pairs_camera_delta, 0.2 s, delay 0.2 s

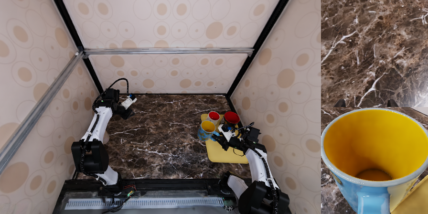R 324 173 796, -67 -17 72, 66 -60 46, 16. L -188 34 848, 41 16 90, 73 53 -43, 37. Camera 885, 1 -63 -77

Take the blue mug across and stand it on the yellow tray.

R: position x=+101 y=-19 z=+54 rotation rx=+2.0 ry=+12.4 rz=+17.5 grip=-16 | L: position x=-101 y=-40 z=+69 rotation rx=-3.0 ry=-21.8 rz=-24.8 grip=+1
